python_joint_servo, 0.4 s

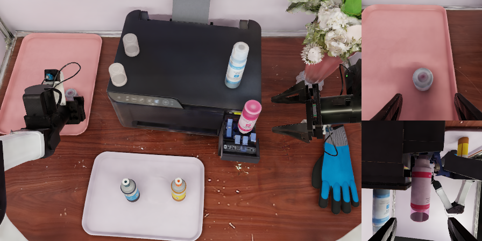R joints -11 101 82 -81 -65 77, 324 -219 218, 13 90 -41, -99 12 -4, 66. L joints 1 104 46 22 0 0, 461 317 57, 80 2 -60, 3 -100 0, 68. Camera -4 1 830, 46 -1 -89, -1 -100 0
right.servo_j([-0.192, 1.755, 1.431, -1.410, -1.139, 1.337])
right.gripper.move(0.066)
left.servo_j([0.022, 1.823, 0.810, 0.386, -0.005, -0.002])
left.gripper.move(0.068)

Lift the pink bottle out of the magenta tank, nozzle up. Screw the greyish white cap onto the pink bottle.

right.servo_j([-0.181, 1.787, 1.471, -1.470, -1.173, 1.340])
left.gripper.move(0.067)
